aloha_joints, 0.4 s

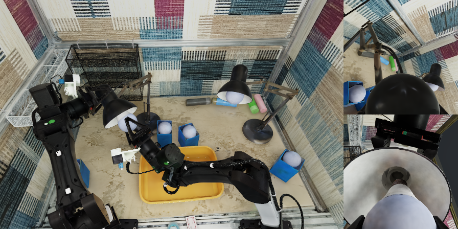R joints 73 118 82 67 21 -106, 248 222 356, 62 65 45, -35 -29 89, 65. L joints 29 71 82 -34 69 -39, 332 305 412, 74 -66 -16, -22 -45 86, 58. Camera -163 71 886, 65 0 -76, 1 -100 0
[0.507, 1.245, 1.435, -0.594, 1.208, -0.681, 0.62, 1.266, 2.061, 1.427, 1.169, 0.375, -1.858, 0.71]

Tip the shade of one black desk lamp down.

[0.506, 1.250, 1.438, -0.596, 1.198, -0.674, 0.43, 1.259, 2.113, 1.488, 1.168, 0.380, -1.861, 0.65]
